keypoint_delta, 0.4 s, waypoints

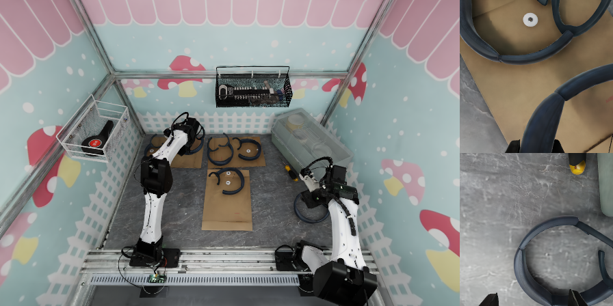R 340 744 364, -7 91 42, 93 -10 37, 48. L -268 797 662, -45 83 32, 51 -5 86, 20. Camera 914, 1 78 63, 100 -1 0

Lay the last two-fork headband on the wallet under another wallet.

R516514478492501487481498508 L499559520472501456498497488
